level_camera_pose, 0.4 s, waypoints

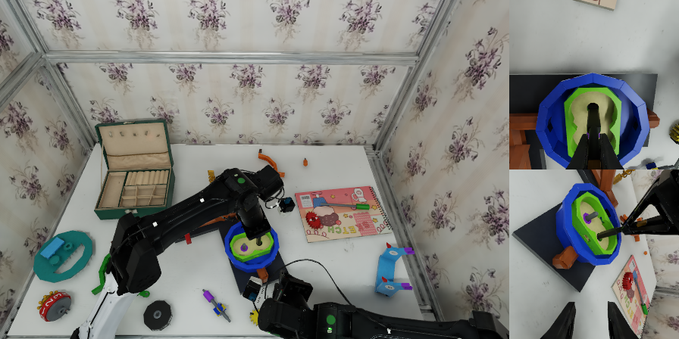R 78 750 272, -20 58 79, 36 -70 61, 30. L 24 752 411, 22 97 7, 36 -1 -93, 9. Camera 867, 1 76 65, 100 -2 0
R520688318480558579536430561030 L506688353522597507536499407009

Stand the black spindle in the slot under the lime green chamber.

R520688318480558579536430561031 L506688353524597509536500407000
